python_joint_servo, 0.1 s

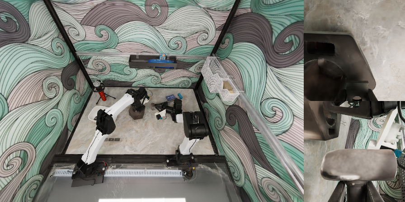R joints -3 97 36 41 -57 -103, 384 -182 155, 55 81 -19, 16 12 98, 20. L joints -42 144 141 -76 1 8, 391 -47 101, 13 -13 -98, -76 -65 -2, 22. Camera -146 -61 882, 62 -10 -77, -12 -99 3
right.servo_j([-0.057, 1.694, 0.629, 0.717, -0.990, -1.802])
right.gripper.move(0.020)
left.servo_j([-0.740, 2.510, 2.461, -1.332, 0.010, 0.134])
left.gripper.move(0.022)

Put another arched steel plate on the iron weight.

right.gripper.move(0.000)
left.servo_j([-0.747, 2.524, 2.493, -1.354, 0.008, 0.111])
left.gripper.move(0.011)
